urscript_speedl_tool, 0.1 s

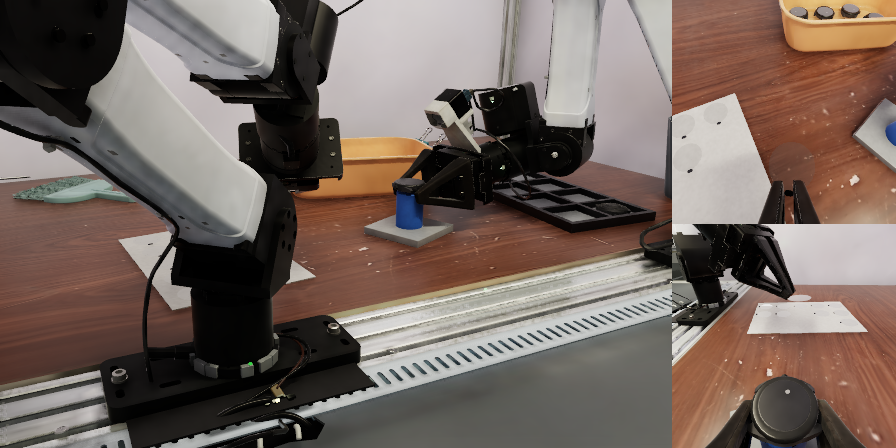R 99 210 765, -86 16 -49, -49 1 87, 40. L -50 177 680, -5 61 79, 100 -4 9, 7. Camera 266, 0 32 95, 100 0 0

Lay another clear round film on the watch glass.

speedl(in_tool([0.000, 0.000, 0.000, 0.00, 0.00, 0.00]), a=5) # right
rq_move(159) # right
speedl(in_tool([0.055, 0.137, -0.001, -0.51, -0.14, 0.47]), a=5) # left
rq_move(249) # left
